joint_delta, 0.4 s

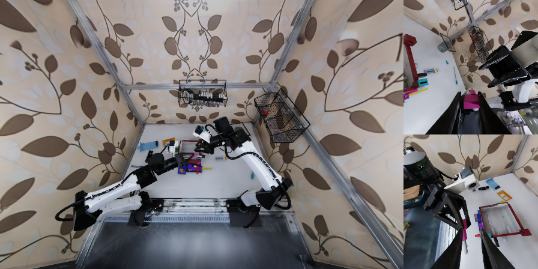R joints 33 81 94 -60 -44 -25, 218 -27 355, 4 85 -52, 97 -15 -17, 30. L joints -55 53 40 6 5 -61, 194 8 315, 49 -87 -10, -36 -31 88, 27. Camera -140 -64 896, 64 2 -77, 1 -100 -2

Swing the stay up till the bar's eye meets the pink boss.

R386439300506428294501 L393535463464296932473
